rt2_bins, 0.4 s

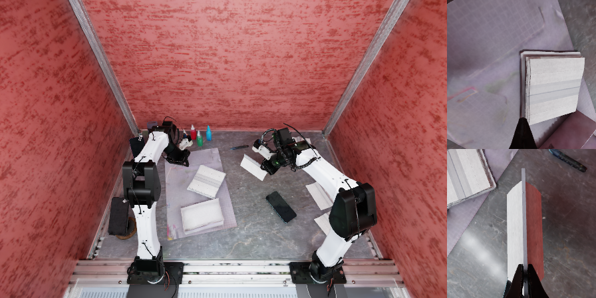R 386 -126 148, 30 36 -88, 73 -69 -3, 3. L 437 227 93, 4 -39 -92, -36 -86 35, 0. Camera -118 62 891, 63 -1 -77, 0 -100 1

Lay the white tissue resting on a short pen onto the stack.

0 123 166 128 127 129 147 255 128 128 128 128 128 128 255
